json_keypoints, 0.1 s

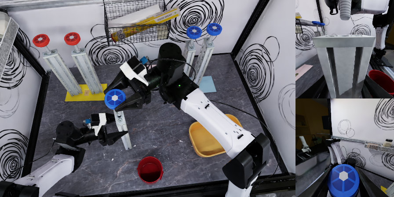R 262 99 433, -54 84 1, 84 54 4, 58. L 269 103 234, 26 -97 3, -97 -26 0, 61. Camera 15 4 865, 50 1 -87, -1 -100 -1
{"right": {"points": [327.0, -1.3, 432.2, 229.2, 78.4, 431.7, 294.3, 120.5, 434.8]}, "left": {"points": [237.8, 218.9, 229.4, 229.7, 92.6, 233.4, 307.6, 113.4, 233.6]}}

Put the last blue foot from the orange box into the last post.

{"right": {"points": [333.0, 4.0, 416.1, 243.0, 88.7, 417.0, 292.6, 120.8, 417.4]}, "left": {"points": [237.8, 217.5, 226.4, 240.3, 94.0, 229.3, 297.2, 109.2, 229.9]}}
